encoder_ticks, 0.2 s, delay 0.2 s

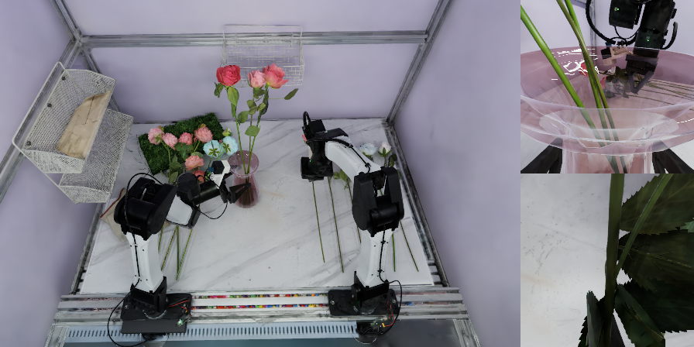R joints 15 113 91 -59 -2 18, 393 -184 91, 13 8 -99, -3 -100 -9, 1. L joints -18 115 37 78 47 0, 371 51 142, 42 -91 0, -91 -42 1, 74. Camera -194 -6 994, 56 0 -83, -2 -100 -1
2224,3334,3084,1376,2020,2250,1,1845,3353,2474,2934,2585,2045,74

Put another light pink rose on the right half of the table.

2230,3388,3055,1392,2050,2260,0,1845,3353,2474,2934,2585,2045,66
